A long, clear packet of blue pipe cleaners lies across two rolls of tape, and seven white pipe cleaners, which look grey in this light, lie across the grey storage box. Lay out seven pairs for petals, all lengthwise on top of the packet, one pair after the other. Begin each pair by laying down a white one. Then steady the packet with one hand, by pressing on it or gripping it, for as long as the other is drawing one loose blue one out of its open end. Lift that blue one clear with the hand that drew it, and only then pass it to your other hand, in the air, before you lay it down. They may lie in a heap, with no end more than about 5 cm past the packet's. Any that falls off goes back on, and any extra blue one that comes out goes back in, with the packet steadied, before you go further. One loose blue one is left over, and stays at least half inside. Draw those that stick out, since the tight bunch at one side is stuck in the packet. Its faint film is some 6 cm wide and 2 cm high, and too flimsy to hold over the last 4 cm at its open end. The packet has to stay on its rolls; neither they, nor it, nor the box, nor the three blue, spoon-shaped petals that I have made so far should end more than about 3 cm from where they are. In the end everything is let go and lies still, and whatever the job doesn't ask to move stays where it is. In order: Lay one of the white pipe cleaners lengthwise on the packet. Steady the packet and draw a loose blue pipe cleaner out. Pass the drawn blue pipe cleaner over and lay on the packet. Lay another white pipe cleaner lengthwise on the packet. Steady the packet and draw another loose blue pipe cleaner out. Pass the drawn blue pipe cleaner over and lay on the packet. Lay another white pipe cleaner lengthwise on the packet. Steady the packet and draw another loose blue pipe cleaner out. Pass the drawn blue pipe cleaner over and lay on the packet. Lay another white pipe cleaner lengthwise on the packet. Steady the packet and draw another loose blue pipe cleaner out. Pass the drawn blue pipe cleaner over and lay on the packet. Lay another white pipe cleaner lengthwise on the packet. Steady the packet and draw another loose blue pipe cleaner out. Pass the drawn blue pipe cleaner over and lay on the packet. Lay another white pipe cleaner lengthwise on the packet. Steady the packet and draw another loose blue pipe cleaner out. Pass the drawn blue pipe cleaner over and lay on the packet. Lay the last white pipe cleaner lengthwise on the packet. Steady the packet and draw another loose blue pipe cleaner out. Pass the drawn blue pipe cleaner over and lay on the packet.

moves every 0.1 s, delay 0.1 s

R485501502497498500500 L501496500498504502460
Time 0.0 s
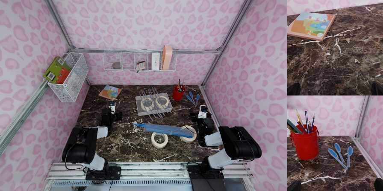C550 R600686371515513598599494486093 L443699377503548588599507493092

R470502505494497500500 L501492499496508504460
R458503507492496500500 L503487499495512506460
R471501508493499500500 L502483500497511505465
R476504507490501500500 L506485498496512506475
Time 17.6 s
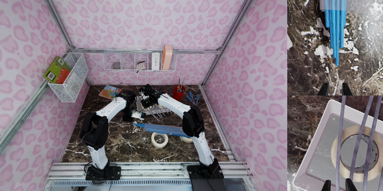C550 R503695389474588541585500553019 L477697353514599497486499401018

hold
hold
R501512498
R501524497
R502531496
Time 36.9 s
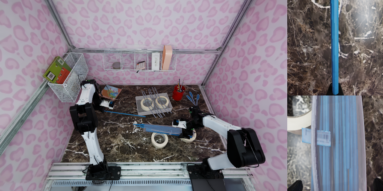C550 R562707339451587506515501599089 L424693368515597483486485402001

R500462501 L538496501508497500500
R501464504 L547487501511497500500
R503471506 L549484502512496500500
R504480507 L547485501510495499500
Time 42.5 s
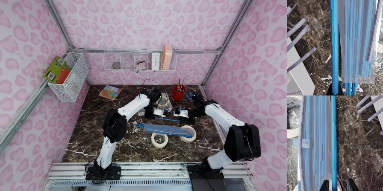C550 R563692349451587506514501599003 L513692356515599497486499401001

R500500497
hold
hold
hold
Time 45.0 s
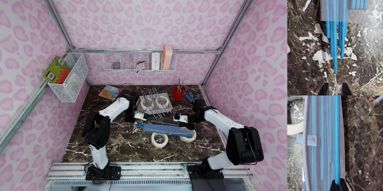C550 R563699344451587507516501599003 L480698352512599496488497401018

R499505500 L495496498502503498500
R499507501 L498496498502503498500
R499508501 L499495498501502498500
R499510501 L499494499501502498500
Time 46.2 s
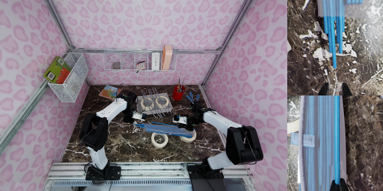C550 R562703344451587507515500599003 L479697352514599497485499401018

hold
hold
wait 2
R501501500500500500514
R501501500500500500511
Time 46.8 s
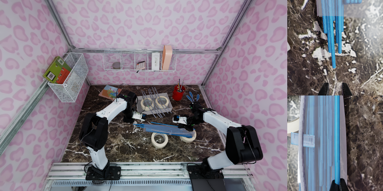C550 R562703344451587507515500599004 L479697351514599497485499401018

R501500500500500500508
hold
hold
hold
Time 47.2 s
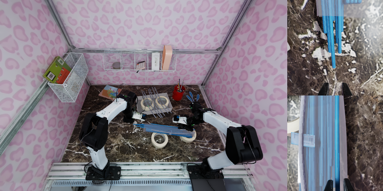C550 R562703344451587507515501599014 L479697351514599497485499401018

R496480505500506500500
R491460509500512500500
R480460520501517500500
R472467528502519501500
R469483530500521501500
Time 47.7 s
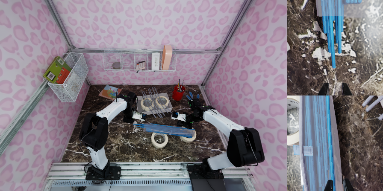C550 R558696346452587511523500597014 L479697351514599497485499401018

R469492535500523500500
R468494541501524500500
R467492544503524501500
R478490536505519501500
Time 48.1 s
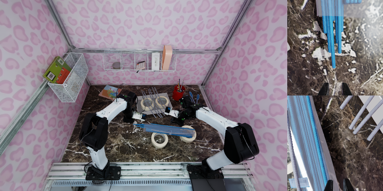C550 R548696352456589515540504592014 L479697351514599497485499401018

R477490536505519501507
R474490538505520501507
R466490543505521502500
R475490534505516502500
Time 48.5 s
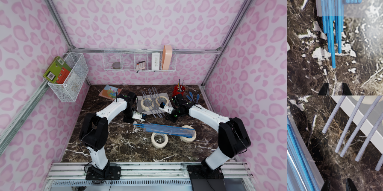C550 R540697360460589522554503584020 L479697351514599497485499401018

R476489535505517502500
R474488537505519502500
R466489542505520502500
R474490532505516502500
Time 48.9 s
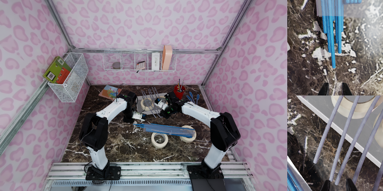C550 R532697368465589528566503575020 L479697351514599497485499401018

R476490532505517502500
R475490534505519501500
R469490538505519501500
R475491529504516501500
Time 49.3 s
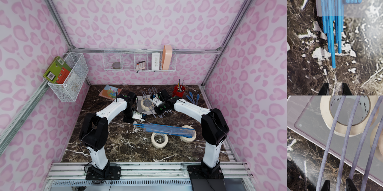C550 R521697378470589535577502563020 L479697351514599497485499401018

R482493523503515501500
R487492522503514501500
R486492523503512501500
R486492520503510501500
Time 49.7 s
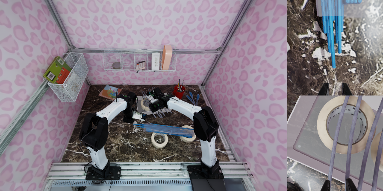C550 R516697382474589538584502555020 L479697351514599497485499401018

R488493516503509500500
R490493513503508500500
R490493512503507500500
R491493512503506501500
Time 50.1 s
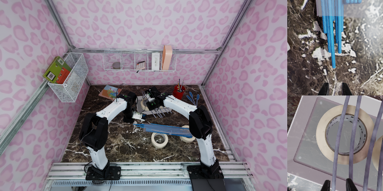C550 R513698386477589539587501548020 L479697351514599497485499401018

R491492513504506501500
R491492513504506501500
R492492511504505501500
R494492509504504501500
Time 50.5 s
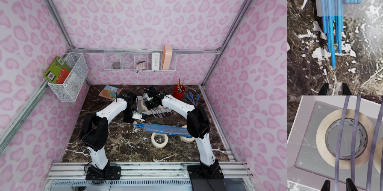C550 R511698387478589540589501545020 L479697351514599497485499401018

R496492508504503500500
R496492508504502501500
R496492508504502501500
R496492508504501501500
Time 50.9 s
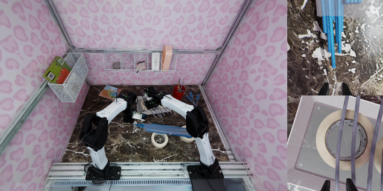C550 R511698387479589540590501544020 L479697351514599497485499401018

R496492507504501501500
R496494506503501501500
R497497504
R498499503
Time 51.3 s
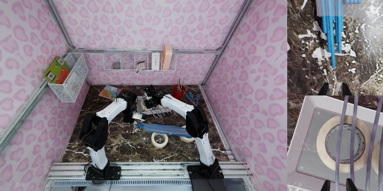C550 R510696389479588543590500543020 L479697351514599497485499401018

hold
hold
hold
hold
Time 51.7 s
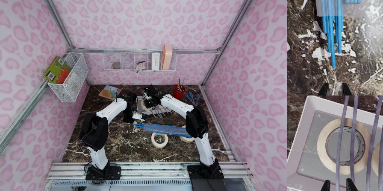C550 R510696389479587544590500543020 L479697351514599497485499401018

hold
R502513497
R503525494
R503531493
R502527495
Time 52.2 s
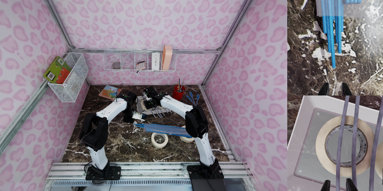C550 R510700389479588543591500543020 L479697351514599497485499401018

R498515500501499501500
R498513501
R500512498
R501511496
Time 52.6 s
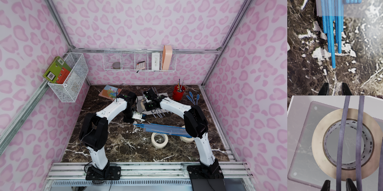C550 R510705389478587544591501542020 L479697351514599497485499401018

R502508496
R502507496
R502507495
R502507495
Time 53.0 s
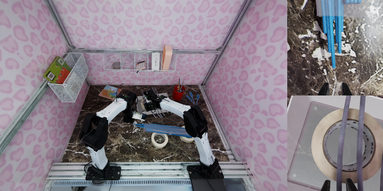C550 R510705389478587545591501542020 L479697351514599497485499401018

R502507495499499499480
R501504497499499499480
R500502498500499500494
R500501498
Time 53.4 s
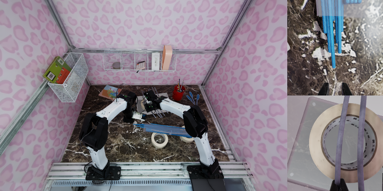C550 R510707388479587544590500543002 L479697351514599497485499401018

R500501498
R500501498
R500491498499498500499
R500481498499496500499
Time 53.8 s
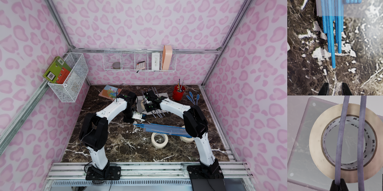C550 R510707388479587544590500543002 L479697351514599497485499401018

R505464493499489500499
R510447488500483500499
R518447479500481501499
R525452474502481502499
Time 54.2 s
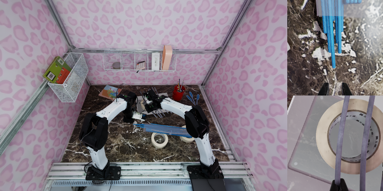C550 R511701384475589539584500554002 L479697351514599497485499401018

R531467470502483502499
R531480469501482502499
R528484471502482502499
R525482474504482504499
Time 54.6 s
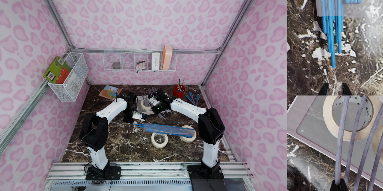C550 R523698373471590532574501567002 L479697351514599497485499401018

R524479474505482505499
R523478475505482505499
R523479475505482505499
R523482473505481505499
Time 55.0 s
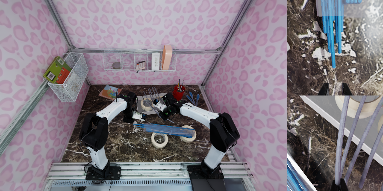C550 R533697363465590527563502578002 L479697351514599497485499401018

R525484471504481504499
R524485471504481504499
R525485469503481504499
R526487466502481503499
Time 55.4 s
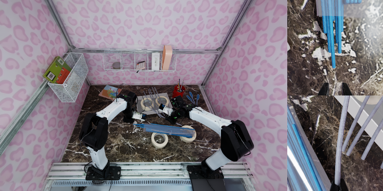C550 R541696355460589523552501586002 L479697351514599497485499401018

R526488465501481503499
R526490463501480503499
R526492462500480503499
R525493462500481503499
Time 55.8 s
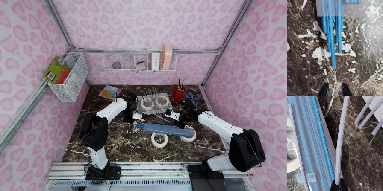C550 R553695345456588517535500593002 L479697351514599497485499401018

R516492471500485503499
R510498475500485503499
R507503479500485503499
R507506481499486503499
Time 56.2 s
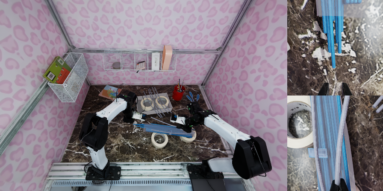C550 R558697338454588511522499598002 L479697351514599497485499401018

R507504484499488503499
R504501487500490504499
R502502489499492504499
R500503491498494503499
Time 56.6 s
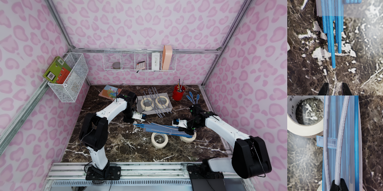C550 R560699336453588508513498599002 L479697351514599497485499401018

R498503494498495503499
R498503495498496503499
R498503496499497503499
R498500497499498504499
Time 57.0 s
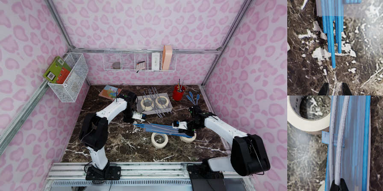C550 R561703334453588504508499600002 L479697351514599497485499401018

R498498498499499504499
R498495499499499504499
R498495498499500503499
R498495497498500503499
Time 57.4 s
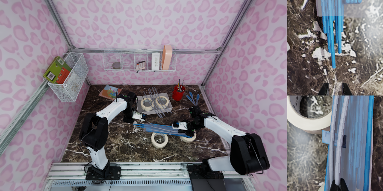C550 R561703334453588504507499600002 L479697351514599497485499401018

R499495497498500503499
R499495497498500502499
R499496498
R499496499
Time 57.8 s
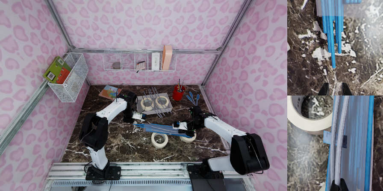C550 R561703334451587503507500600002 L479697351514599497485499401018

R499496500
R499496502
R500497503
R500498503
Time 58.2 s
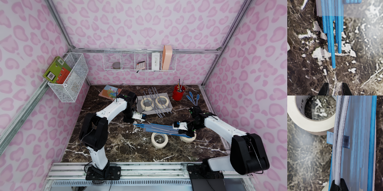C550 R560702333451587502507501600002 L479697351514599497485499401018

hold
hold
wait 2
R500500501501500500514
R500500500501500500513
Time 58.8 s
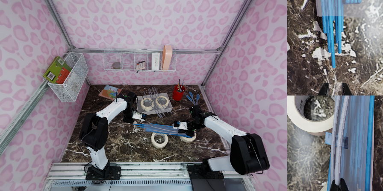C550 R560702334451587502507501600003 L479697351514599497485499401018

R500500500501500500509
hold
hold
hold
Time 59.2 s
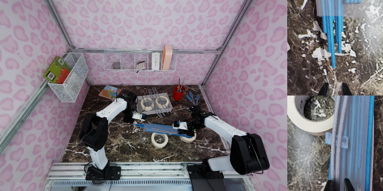C550 R560702334451587502507501600014 L479697351514599497485499401018

R500497501500502500500 L501503500
R500495502500503500500 L501507500
R501495504500504500500 L501510501
R502495507499505500500 L501513501
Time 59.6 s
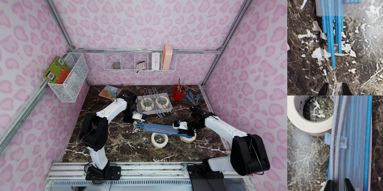C550 R560701334451587504507500600014 L478698351514599496485499401018

R502496510499506500540 L502513502
R503497511499507500540 L502515502
R503500511498507500540 L503515502
R503502512498507500536 L503517502
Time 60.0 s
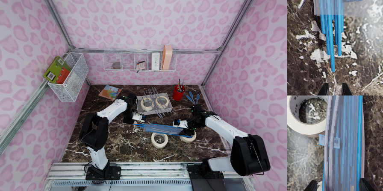C550 R561700336450587506510499599058 L478700351515599497485499401018

R502506510498505499527 L503518502
R502510507499504499509 L502519502499501500500
R502513505499503499500 L502519501
R502516503499503499500 L502517501
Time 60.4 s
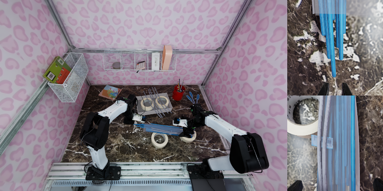C550 R561701338450586508513499599089 L479703351515599498485500401018

R502518500497503499500 L503515501
R502518498497502499500 L503514501
R502517499497502499500 L503514500
R502517498497502499500 L502515500
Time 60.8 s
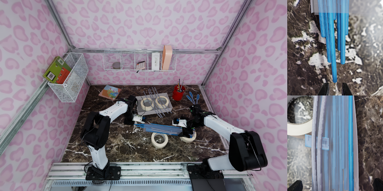C550 R561704339450586509514498599089 L479706352515599498485500401018

R502515497497502499500 L502516500
R502511497497502499500 L503516499
R502509497497502499500 L502513499
R502508497497502499500 L502510499
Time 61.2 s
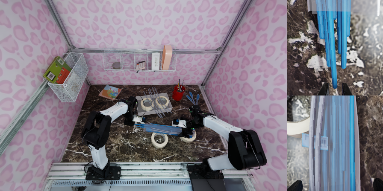C550 R561705339450586509514498599089 L479708352515599498485500401018

R503508497497502499500 L502509499
R503508496496502499500 L502509499
R502507496497502499467 L502509498
R502505498498502499467 L502507498
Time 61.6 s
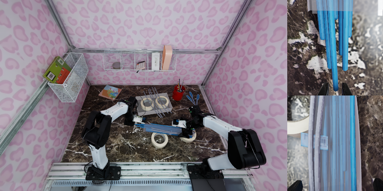C550 R561707339450586508515500599074 L479709352515599498485500401018

R502503499499501499483 L502504498
R502502500499501499494 L502501499
R502502499499501499494
R502502499499501499494
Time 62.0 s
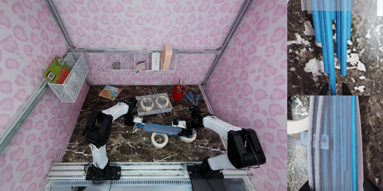C550 R561707339450586508515500599064 L479710352515599497484499401018

R501502499499501499504
R502502499
R502502499
R501502499
R501502499
R501502499
R501502499
R501501499
R501501499
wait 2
L501500502
L501499505
L501499505
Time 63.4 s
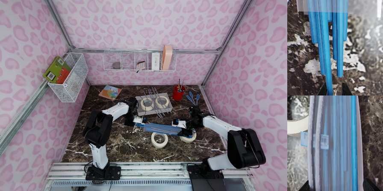C550 R561707339450586508516500599063 L479711352514599496484498401018

L501497506
L501494506501500500482
L501494505502500500482
L501495505501500500495
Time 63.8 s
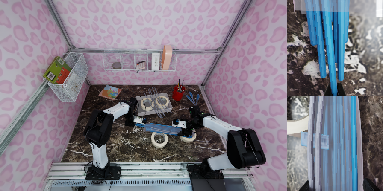C550 R561707339450586508516500599063 L480711352514599496484498401002

L500495504
L500496503
L500497502
L500495501500501499499
